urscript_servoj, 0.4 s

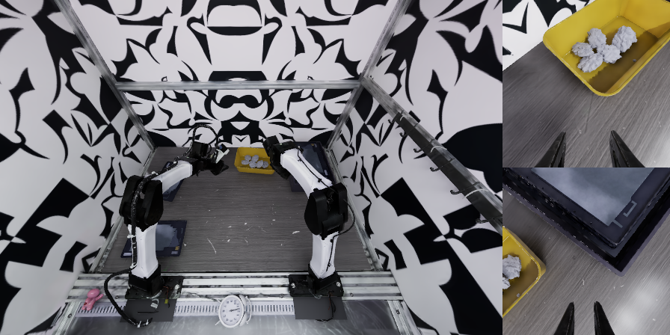R joints 20 115 106 -67 28 69, 437 -229 152, 33 -37 -87, -78 -62 -4, 20. L joints -17 123 94 -15 23 24, 526 81 95, 49 -56 -67, -76 -65 -1, 44. Camera -49 -55 801, 62 -1 -78, -1 -100 1
servoj([0.3549, 2.0127, 1.8496, -1.1695, 0.4816, 1.2043]) # right
rq_move(201) # right
servoj([-0.2923, 2.1527, 1.6365, -0.2696, 0.4098, 0.4164]) # left
rq_move(137) # left

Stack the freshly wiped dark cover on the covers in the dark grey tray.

rq_move(200) # right
servoj([-0.2365, 2.0416, 1.5563, -0.5333, 0.4552, 0.6278]) # left
rq_move(140) # left
